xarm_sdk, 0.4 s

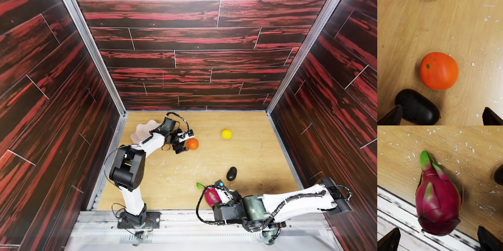R 58 -91 119, 44 23 -87, 48 -88 1, 90. L 391 83 102, 29 -57 -77, -95 -26 -17, 89. Camera -112 64 897, 63 0 -78, -1 -100 0
right.set_servo_cartesian([57.5, -90.8, 119.2, 179.6, -29.7, 28.7])
right.set_gripper_position(848)
left.set_servo_cartesian([390.9, 83.1, 101.7, -167.7, -38.4, -82.4])
left.set_gripper_position(839)

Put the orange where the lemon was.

right.set_servo_cartesian([57.5, -90.8, 119.2, 179.6, -29.8, 28.7])
right.set_gripper_position(849)
left.set_servo_cartesian([411.7, 53.2, 67.4, -167.5, -38.5, -83.0])
left.set_gripper_position(849)
